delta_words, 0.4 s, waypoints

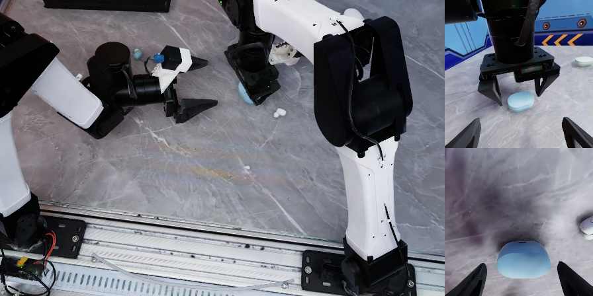R 60 663 456, 0 100 1, 43 1 -90, 78. L -32 617 431, 96 14 23, 22 9 -97, 87. Camera 701, 0 91 42, 100 0 0

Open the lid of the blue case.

R right 1 down 7 ccw 1 close 1 L right 0 tipaway 0 open 1
